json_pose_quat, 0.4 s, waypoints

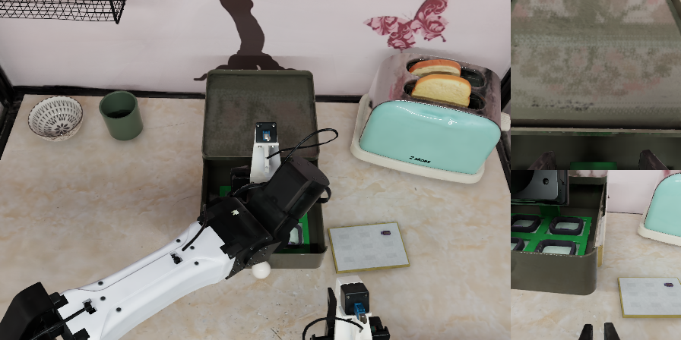R 218 -126 191, 94 11 -32, 12 -99 1, 10. L 420 -24 207, 84 1 -54, 2 -100 2, 54. Camera 5 0 867, 54 -1 -84, 1 -100 2
{"right": {"position": [0.218, -0.126, 0.191], "rotation": [0.029, -0.809, -0.051, -0.584], "gripper": 0.010}, "left": {"position": [0.420, -0.024, 0.207], "rotation": [0.004, 0.876, 0.013, 0.481], "gripper": 0.054}}

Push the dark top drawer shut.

{"right": {"position": [0.218, -0.126, 0.190], "rotation": [0.026, -0.811, -0.048, -0.582], "gripper": 0.009}, "left": {"position": [0.401, -0.010, 0.258], "rotation": [-0.001, 0.881, 0.006, 0.474], "gripper": 0.055}}
